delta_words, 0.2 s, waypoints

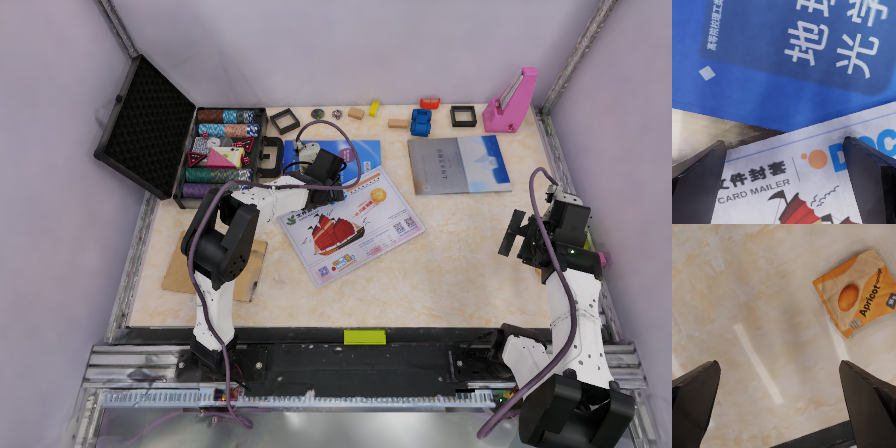R 409 832 378, 23 78 58, 93 0 -38, 88. L -79 919 586, -12 76 64, 97 -4 23, 88. Camera 953, -2 88 48, 100 2 0

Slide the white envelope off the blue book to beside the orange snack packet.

R right 0 L right 5 down 14 near 42 tipnear 7 cw 4 tipleft 1 open 1
